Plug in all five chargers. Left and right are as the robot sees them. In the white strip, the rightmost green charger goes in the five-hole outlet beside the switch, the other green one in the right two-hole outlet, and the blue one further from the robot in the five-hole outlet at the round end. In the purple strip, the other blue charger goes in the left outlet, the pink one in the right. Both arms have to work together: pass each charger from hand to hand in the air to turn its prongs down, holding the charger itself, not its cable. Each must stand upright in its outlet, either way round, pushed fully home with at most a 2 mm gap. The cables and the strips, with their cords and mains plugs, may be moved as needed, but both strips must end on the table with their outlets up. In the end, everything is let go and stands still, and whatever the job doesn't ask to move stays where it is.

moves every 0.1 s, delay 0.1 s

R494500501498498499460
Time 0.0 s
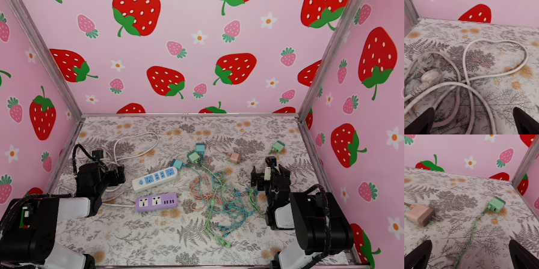C549 R565700377504528596599486500095 L407705378498549587600493506096

R488500502497496498460
R474500504493491496477
R461498507490487495500
R468497507492489495500
R468502505489489494500
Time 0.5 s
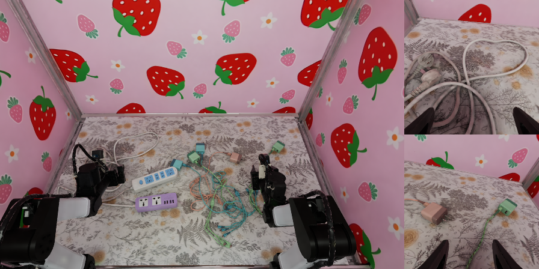C549 R557699379497532595598484509055 L407705378498549587600493506096

R466509503485488493500
R467507503487488493500
R463504503487486493500
R462506502486486492500
R465505501487487494500
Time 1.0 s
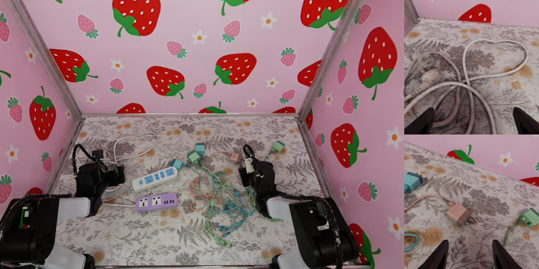C549 R544699381486545588594479526055 L407705378498549587600493506096

R462505502487486493500
R461509500484485492500
R465511500485486493500
R462510499485485493500
R462512498484484492500
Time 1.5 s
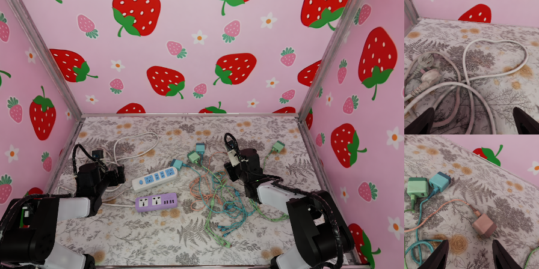C549 R529697384475556579587477544055 L407705378498549587600493506096

R465511498485486493500
R462510498485485493500
R461511496483484492500
R466511496485486493500
R464510495485484493500
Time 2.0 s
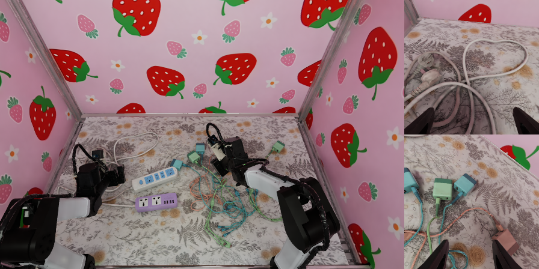C549 R514698387468569565576478561055 L407705378498549587600493506096

R463512493483483492500
R468511494485486493500
R465511493484484493500
R464512490483483492500
R470511492485486493500
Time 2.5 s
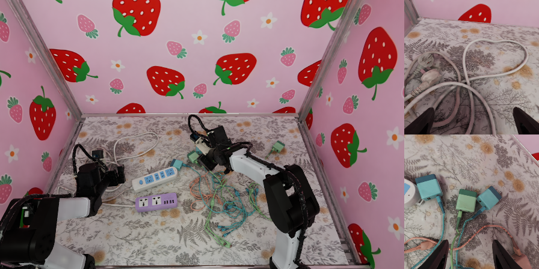C549 R501698390464579550564482575055 L407705378498549587600493506096

R467512490484484493500
R466513487482483491500
R471511490484485493500
R470513487483485492500
R475515482482485492500
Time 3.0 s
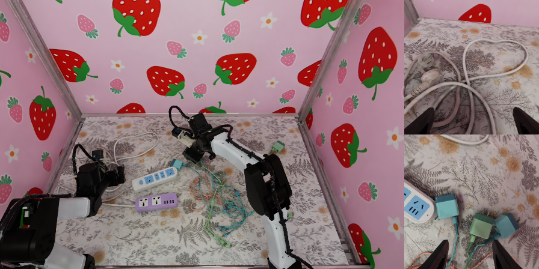C549 R486698393462586534549488586055 L407705378498549587600493506096

R474514486483486492500
R485515482486489494500
R491518480486491494500
R494518481488493495500
R490517487490493496500
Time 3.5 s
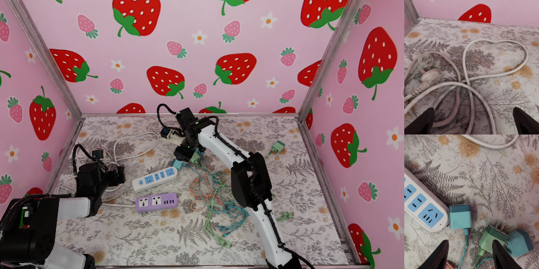C549 R477700393464591520538495592055 L407705378498549587600493506096

R490518486490494496500
R490516486491494497500
R494513486492495497500
R497514487493496498500
R497514489494497498500
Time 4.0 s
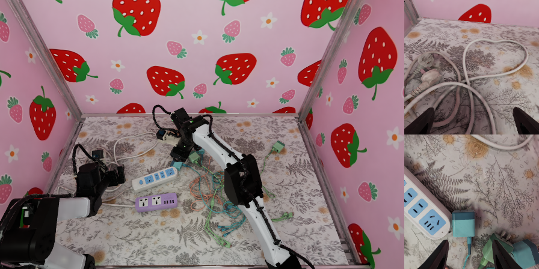C549 R474703393466593515534497594055 L407705378498549587600493506096

R496516490494497499500
R495517490494497499500
R495514490495497499500
R496510491495497499500
R496507491496497500500
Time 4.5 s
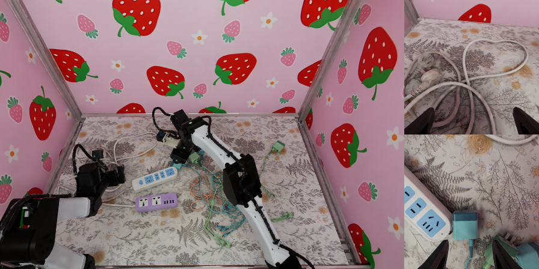C549 R474705392467593513534499594055 L407705378498549587600493506096

R496508491496497500500
R497509490495498499500
R498508491496498499500
R499507493496498499500
R500503496
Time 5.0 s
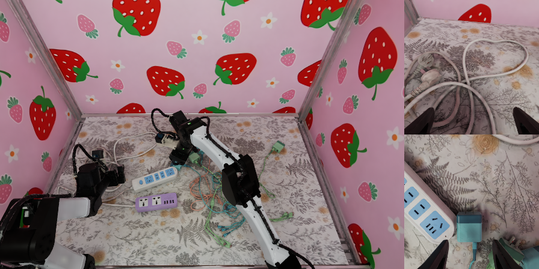C549 R473707391467594510532501595055 L407705378498549587600493506096

hold
R501498501
R501498502
R501498502
R501498502
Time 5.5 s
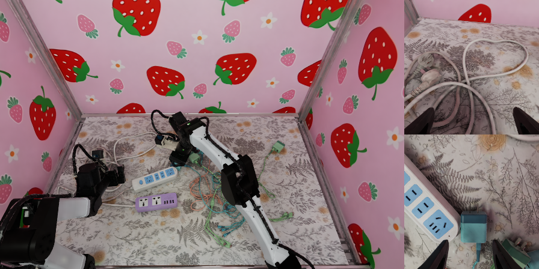C549 R473708390467594508531503595055 L407705378498549587600493506096

R501499502
R500499502
hold
R504502501
R509507500500501499500
R514515499
R516513501501502499500
R512499507504502501500
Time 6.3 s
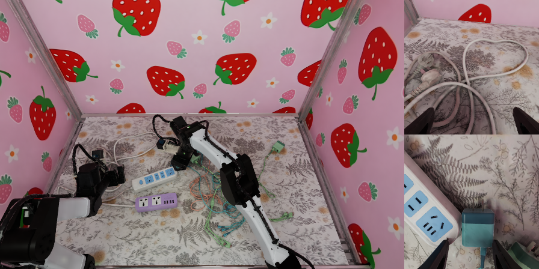C549 R475714388469595504531506595055 L407705378498549587600493506096

R505501508505501501500
R500504506505500501500
R500505505504500500500
R497501506504501500500
R495498508504501501500
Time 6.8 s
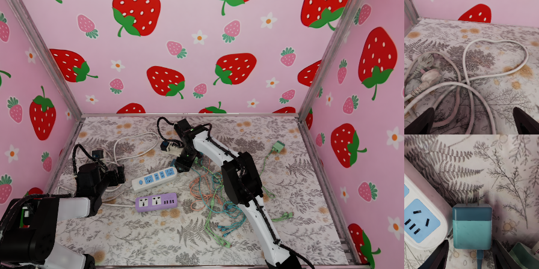C549 R477717389469595505532505595055 L407705378498549587600493506096

R493499508504501500500
R493500508503501500500
R492502507
R493505504
R495505500
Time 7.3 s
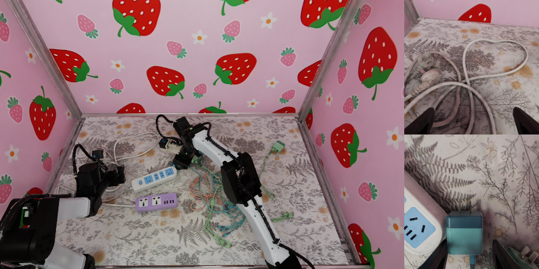C549 R475716392467594508532503595055 L407705378498549587600493506096

R498505498
R500504497
R500504497
R500504497
R500504497
R500504498
R500504498
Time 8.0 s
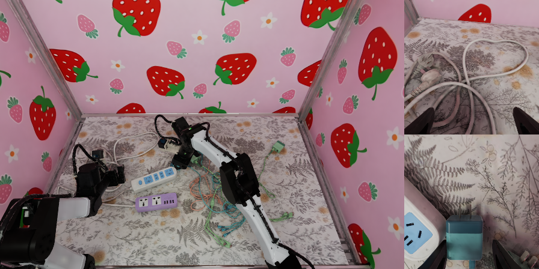C549 R474717392468594509532502595055 L407705378498549587600493506096

R500503498
hold
hold
hold
hold
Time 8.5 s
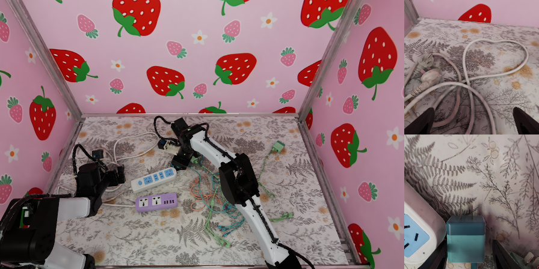C549 R474718392469595508533502595055 L407705378498549587600493506096

R500500500500500500460
R500500500500500500460
R500500500500500500462
R501500501500500500461
R501500501500500501461
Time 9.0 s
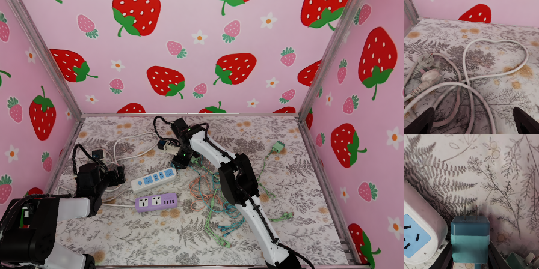C549 R474718391469595508532502595039 L407705378498549587600493506096

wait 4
R500494501
R500488500
R499474497
R499460495501498500490
R498452482501494501490
R498450468501491501490
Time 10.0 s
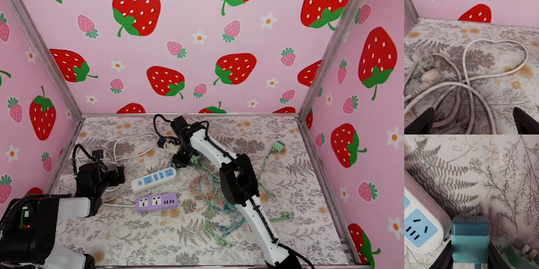C549 R474713391469595508532503595039 L407705378498549587600493506096

R498459454501487500490
R495461449502485502490
R493464452503484504490
R492472457504484505490
R492478460505484506490
